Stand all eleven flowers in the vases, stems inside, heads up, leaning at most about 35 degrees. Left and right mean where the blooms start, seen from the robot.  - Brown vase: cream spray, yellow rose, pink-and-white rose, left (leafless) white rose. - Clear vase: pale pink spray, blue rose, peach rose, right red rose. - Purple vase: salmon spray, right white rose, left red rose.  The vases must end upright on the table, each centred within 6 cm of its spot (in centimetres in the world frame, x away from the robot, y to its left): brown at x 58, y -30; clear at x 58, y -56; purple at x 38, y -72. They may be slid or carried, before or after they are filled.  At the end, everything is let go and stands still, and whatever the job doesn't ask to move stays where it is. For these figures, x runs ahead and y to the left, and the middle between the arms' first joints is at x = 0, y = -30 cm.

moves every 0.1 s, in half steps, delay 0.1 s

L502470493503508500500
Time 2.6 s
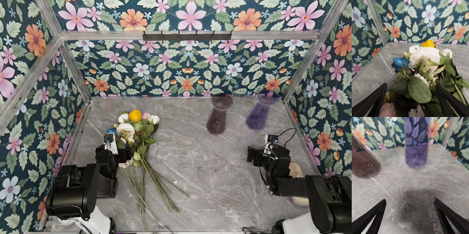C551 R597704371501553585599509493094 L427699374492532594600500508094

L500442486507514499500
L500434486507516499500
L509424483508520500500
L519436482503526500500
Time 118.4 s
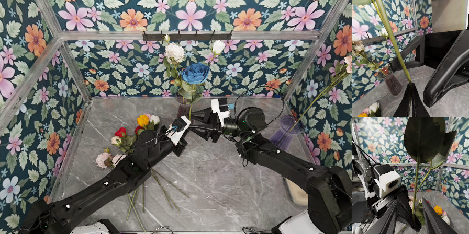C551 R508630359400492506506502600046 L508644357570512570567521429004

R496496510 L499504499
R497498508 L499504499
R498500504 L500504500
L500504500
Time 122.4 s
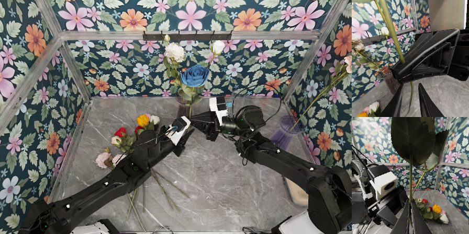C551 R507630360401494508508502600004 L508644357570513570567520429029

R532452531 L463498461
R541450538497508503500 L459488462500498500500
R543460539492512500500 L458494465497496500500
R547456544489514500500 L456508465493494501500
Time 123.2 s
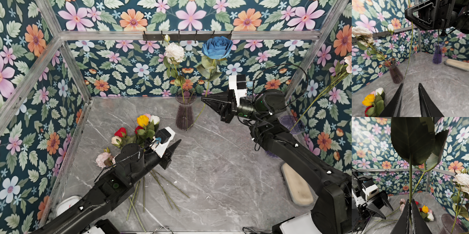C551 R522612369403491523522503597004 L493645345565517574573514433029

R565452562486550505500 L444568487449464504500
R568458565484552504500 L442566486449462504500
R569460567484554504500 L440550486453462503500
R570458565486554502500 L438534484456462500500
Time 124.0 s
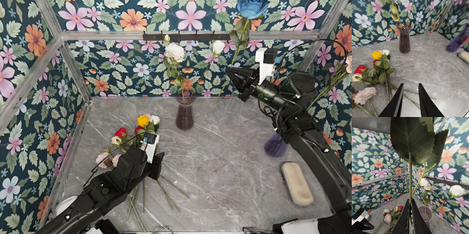C551 R542594380423491563562514577004 L479663340538555574591490460029

R578462561489554503500 L437540480455460502500
R580464564487554501500 L434540480455460502500
R580472570486554502500 L433540481455460502500
R579480577483554502500 L437540477455462502500
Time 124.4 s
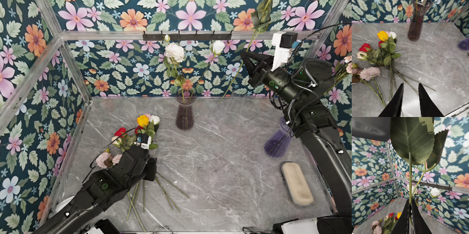C551 R551584383437490577576516563004 L472669338527569567596484478029

R577494584482554501500 L441540473455464502500
R580498587482552501500 L444540470453466500500
R580512593483548500500 L444540467453466500500
R580520595484544501500 L446538466453466500500
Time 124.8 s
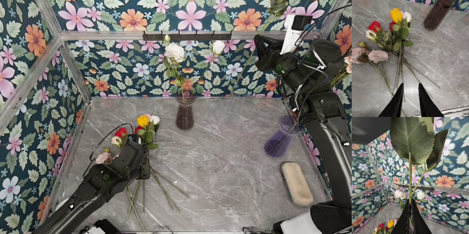C551 R561577390456493590587521544004 L463676336514583555599483500029

R572536599486538500500 L449538463453468500500
R564544599489532500500 L450538465452468499500
R557550598492524500500 L449538463452468499500
R550548593494520500500 L453534465455468499500
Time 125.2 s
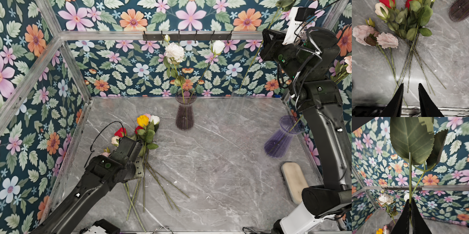C551 R571581401472498596593523528004 L455683334506593537597485522029

R538532569500514500500 L468520467466478499500
R532520560503512500500 L473516468469482499500
R530506552508510500500 L474514470470484498500
R530502552510510502500 L471514472470482501500
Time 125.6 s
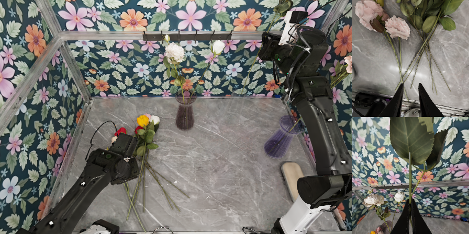C551 R575588410477504597595524521004 L449689332503598521592490537029

R530504549508510500500 L478512474473486501500
R522502537508508500500 L481506474476488501500
R518494527508506500500 L481504477477488499500
R515488519510506502500 L479504475479488501500
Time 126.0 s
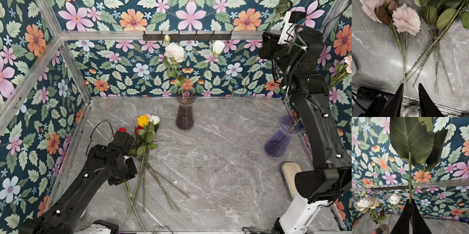C551 R577590414479504598595524519004 L446692330502599512589493544029

R515488519510506502500 L482504476479488501500
R515490519508506500500 L484504474479490501500
R515492519508504500500 L484504474477488499500
R512494516508504500500 L485500476480490500500
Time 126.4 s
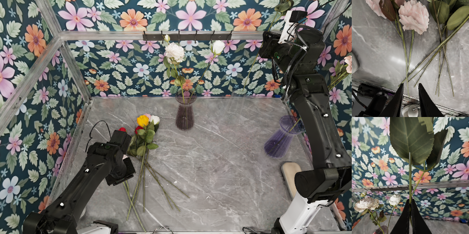C551 R578589414480503598595524519004 L444694330501600507587496549029

R508496512506502500500 L489496477484494501500
R501498507 L493492479487496501500
R498502504 L496490479489498500500
R500506503 L496490479489498500500
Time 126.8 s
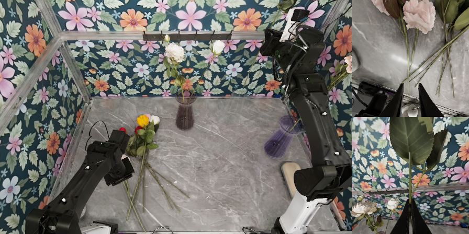C551 R579588416481499598595524518004 L443695330501600504586497551029

R500504500 L496492479489498500500
L495492480490498501500
L495494480490498501500
L496496482490498501500
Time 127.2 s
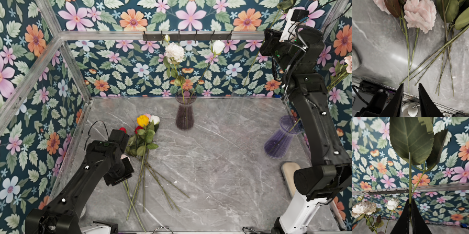C551 R579588416481499598595524518004 L443694329502600502586497551029

L496498487493498501500
L499500493
R497504500
R497504500
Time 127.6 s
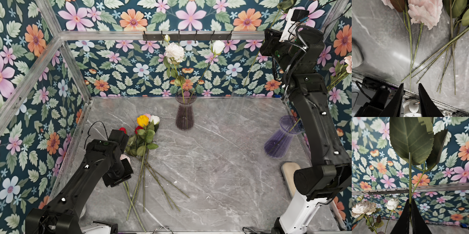C551 R579588416481499598595524518004 L443693327501600499585500552029

hold
R497504500
hold
R499504499
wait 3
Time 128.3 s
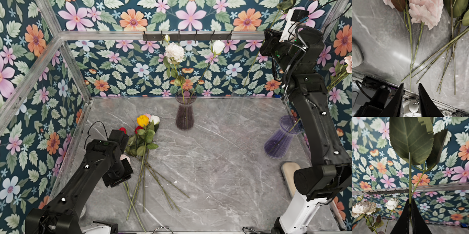C551 R579589416481499598595524518004 L443693327501600499585500552029

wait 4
R500496497
R492518494 L503526503500502500494
R485538490 L506550503501504501494
R487556498497502503500 L507574502500506500500
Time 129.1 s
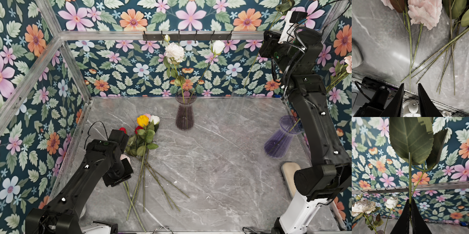C551 R579593417481502598596524518004 L443695328501600500585499552026

R490542504501502504500 L507584502501508501500
R500524517503502506500 L505578509503506500500
R511522526500504508500 L507572513506506500500
R517528536497504511500 L502560514506504500500
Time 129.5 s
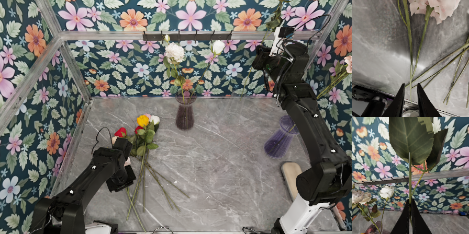C551 R577605418481510598596525516004 L443708327501600497586500551024

R520550547490504512500 L503552511506504500500
R521572557486504514500 L501546510506504500500
R520578556483502514500 L500546506
R514576547484502515500 L500534503
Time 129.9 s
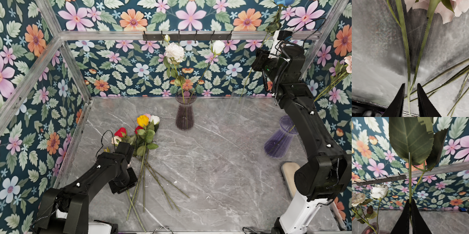C551 R580613424483515597595529512004 L444715328501600499586499551024

R512574538487500515500 L500520500
R510576534487500515500 L500510500
R509582536487500515500 L499508496
R509582536488500514500 L499508493
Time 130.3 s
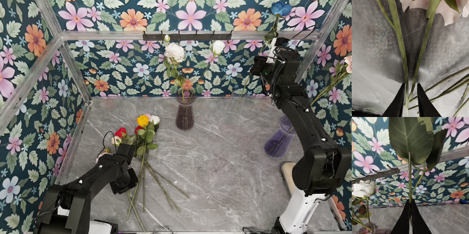C551 R583625428483522596594534508004 L444717329502600501586498551024

R509580536488500514500 L497508491
R505554528494498511500 L497506491
R505546526497498511500 L499504493
R504542524498498510500 L499502496
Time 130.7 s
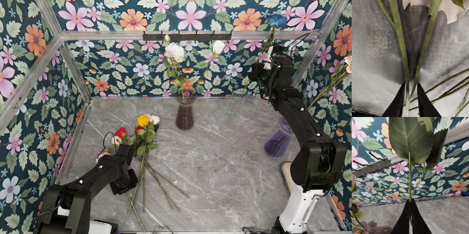C551 R584636431483529594592538505004 L444718329502600501586498551024

R504544524497500511500
R502538523497500508500
R501536521497500508500
R502532520498500507500
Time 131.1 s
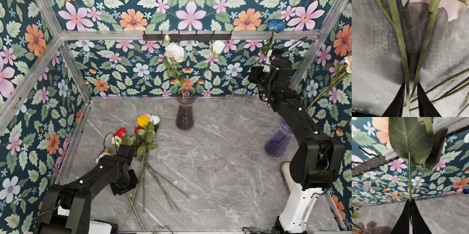C551 R585641432483531594591541504004 L444718328501600500587499550024

R502530520498500507500
R502534520498500507500
R504534518498500507500
R502534517498498507500
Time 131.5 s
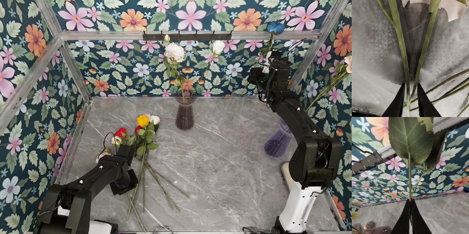C551 R586644433483532593591542503004 L444718328501600500587499549024

R502532517498498507500
R502526517498498507500
R498520516500500506500
R497516514
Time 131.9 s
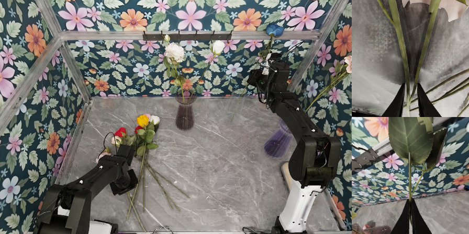C551 R586647434482533593590543502004 L444718328501600500587499549024

R498512513
R500512511
R498512513
R497512511
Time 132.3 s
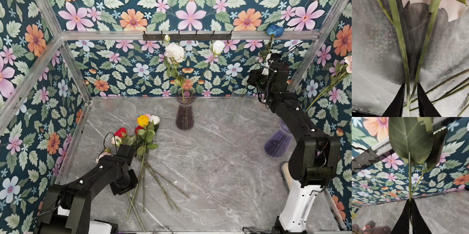C551 R586647434482533593590544502004 L444718328501600500587499549024

R498508507
hold
R500494500
R500494500
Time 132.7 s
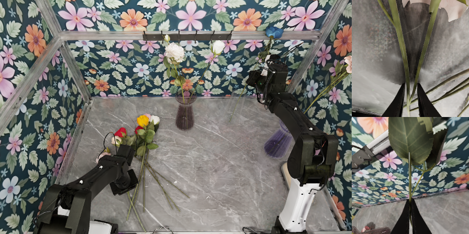C551 R586649436482532593589545502004 L444718328501600500587499549024

R499496499
hold
hold
hold
R501498499500500500527 L500500500500500500494
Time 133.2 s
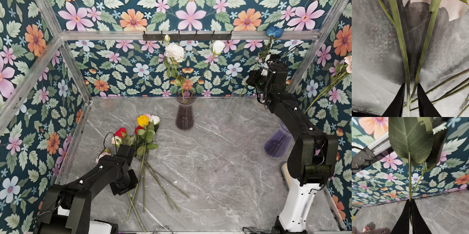C551 R586649436482532593589545502004 L444718328501600500587499549024

R501498499500500500527 L500500500500500500494
R500498500500500500517 L500500500500500500489
R499498499 L500500500500500500490
L500500500500500500492
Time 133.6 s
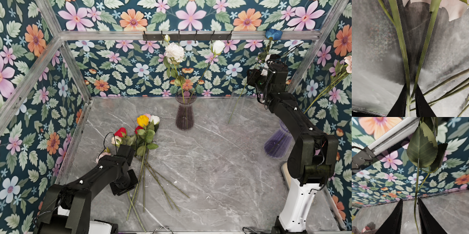C551 R586649436482532593589545502029 L444718328501600500587499549015

L500500500500500500492
L500500500500500500495
L500500500500500500495
L500500500500500500504
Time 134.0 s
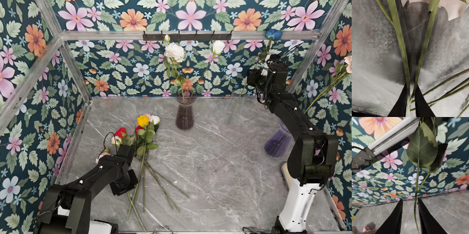C551 R586649436482532593589545502030 L443718328501600500587499549014

hold
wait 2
R505496473500500500517 L498470504513500507500
R510492449500500500517 L496440507527500513500
R508488451500498500509 L497442508525498512500
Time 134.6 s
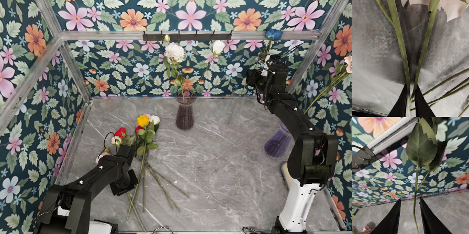C551 R586653433482535592589545501046 L444716328499600503588500548014

R510462444507500499500 L493428513531496515500
R511450439511500500500 L490424512532494519500
R507464444508500500500 L494428517531496518500
R506464442508496500500 L502412528541498517500
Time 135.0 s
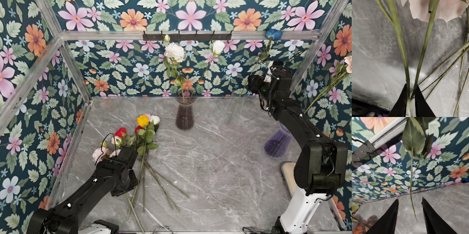C551 R588651425482535592589545500046 L444708327492599514589500546014

R502466438510492499500 L508406534543500517500
R500476448507492499500 L508420531538500514500
R489470445511486497500 L517416536542504510500
R477466441516478499500 L527416537544508511500
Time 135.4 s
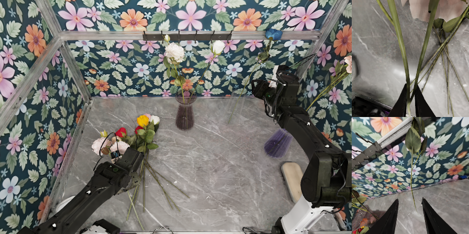C551 R588649417479534592589546503046 L446698329486594530591500542014

R477478450513480496500 L527428535538508508500
R467472451516472496500 L537420542542510504500
R456466454520464495500 L543416545545512504500
R463476461517470495500 L539424541541512502500
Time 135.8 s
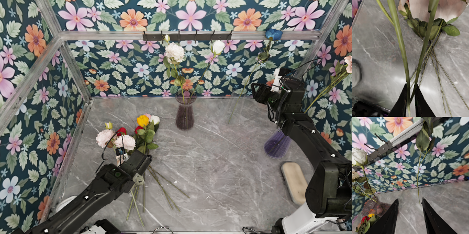C551 R585647410470530590588546514046 L450691331484589543594501533014

R457474458518466496500 L547414546545514498500
R450470453521462496500 L551408548550516497500
R459476459518466496500 L546416545544514497500
R454472455520464495500 L554408548548518496500
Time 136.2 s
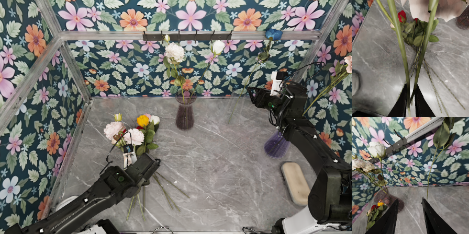C551 R578646405454524585583545532046 L458684334488581558598500521014

R450470451523460495500 L558402550551522496500
R460478458518468496500 L550412544544518494500
R455478452520464495500 L557406545545522493500
R450478448520460495500 L560400545547526491500
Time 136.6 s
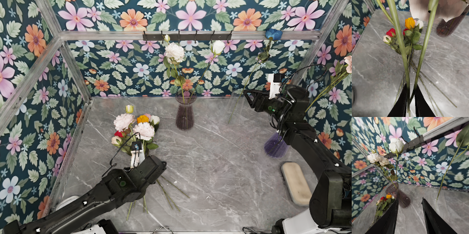C551 R572643401441518578577542548046 L464678337493572569599500510014

R442478439523454495500 L572394547550536489500
R437478433523450495500 L577390546553540486500
R435478432524448496500 L574396543551542484500
R435480429523448495500 L577408537547546483500
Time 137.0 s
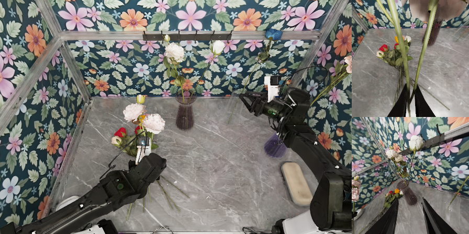C551 R565641395427513567566538565046 L471670341505561579600499494014

R431482428523446495500 L578414533543552481500
R430484426523446495500 L580412532542554480500
R433486426523446495500 L577408532540556476500
R434490428521448496500 L579406527540558473500
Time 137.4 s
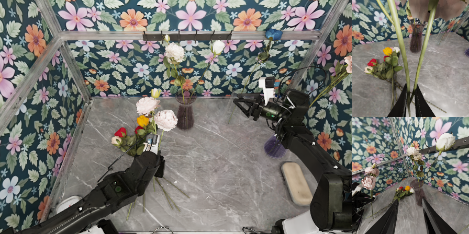C551 R554636387411507545546528585046 L480665346527550582595498470014

R435494429518448496500 L577406523539560471500
R437498433517448498500 L579406516539562471500
R439504436516448496500 L580406515539564471500
R442506442513450496500 L579404510542566471500
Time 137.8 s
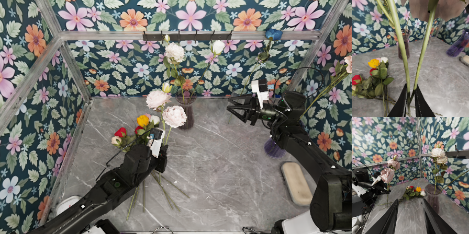C551 R544632378403504524525516595046 L486662349547542578587495451014

R442506445510452496500 L578402509543566470500
R439498445510452496500 L575398506543566470500
R435494449510456496500 L574394502546566470500
R432494454509462497500 L571388499547566469500
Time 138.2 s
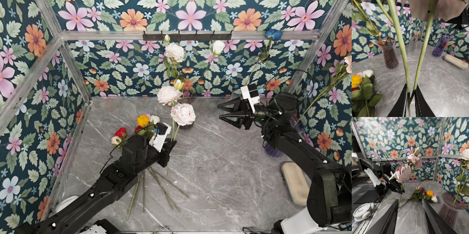C551 R533631369400505500500507600046 L494661353568534565571491431014

R427498464504472496500 L568376499550566469500
R426502474500480497500 L565364499553566466500
R448508492494488497500 L550366494552552470500
R452516502490496496500 L543372490550548472500
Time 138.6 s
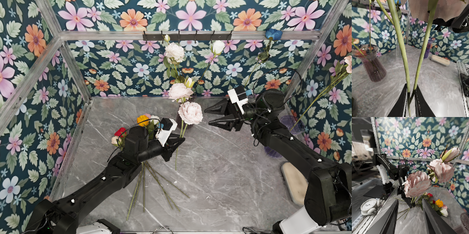C551 R520627360402506481481497598046 L503658357586523545548489413014

R450520511487502495500 L537382487549544473500
R445518511489504497500 L534390492546542476500
R456518514486506497500 L523402492542532480500
R463520519486508497500 L513408488539522483500
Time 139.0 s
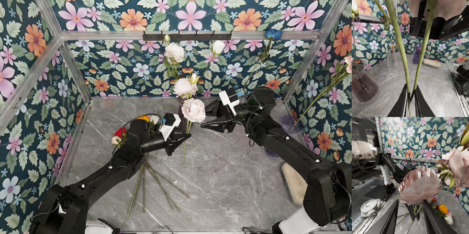C551 R515627358402506479479497598046 L507654357593515533535492407014

R463518516487508495500 L510416485534516484500
R464514517489508497500 L506422489531512487500
R468514519489508497500 L506426492530510488500
R470516520489508497500 L504430493529508487500
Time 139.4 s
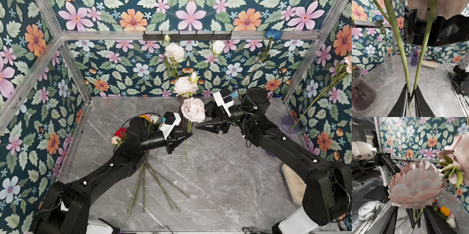C551 R511627357402506479479497598046 L509651356595512529530495405014

R471516519490508496500 L503438494527506488500
R470514518490508496500 L500458497520504492500
R471516519489508494500 L502468493514504495500
R477520522486508494500 L502476493510504496500
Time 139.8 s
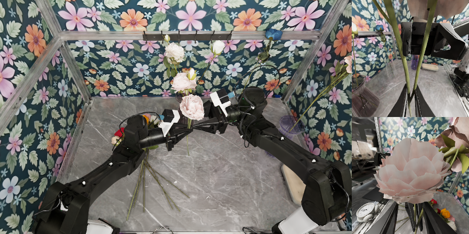C551 R508626356402505478478496598046 L509645357596506528528501404014

R482524528486510494500 L502488493506504497500
R487526529485510495500 L502494493
R487526529485512495500 L502496493
R488526531485512495500 L502496493
